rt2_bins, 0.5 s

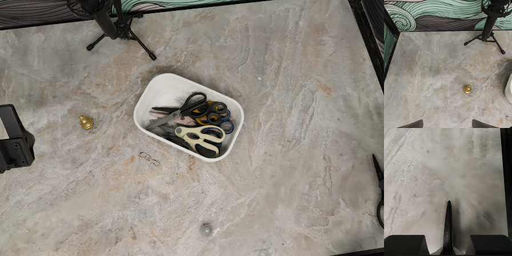R 186 -450 21, 49 17 -85, 2 -98 -18, 13. L 336 302 215, 74 1 -67, 0 -100 -1, 74. Camera 139 6 735, 33 -5 -94, -14 -99 0

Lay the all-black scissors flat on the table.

0 128 128 128 128 128 128 255 128 128 128 128 128 128 0
